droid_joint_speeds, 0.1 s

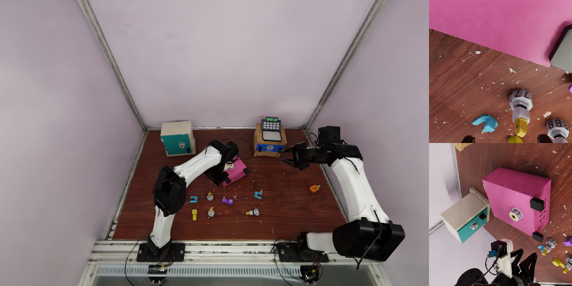R joints -6 78 80 -62 -41 70, 324 -234 263, 47 60 -65, -72 -17 -67, 30. L joints -42 116 103 -82 -7 0, 286 75 112, 1 14 -99, -68 -72 -12, 45. Camera -112 59 873, 64 1 -77, 0 -100 -2

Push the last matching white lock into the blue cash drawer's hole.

[0.00, 0.00, 0.00, 0.00, 0.00, 0.00, 0.69, 0.21, -0.18, -0.26, 0.01, 0.36, -0.99, 0.53]
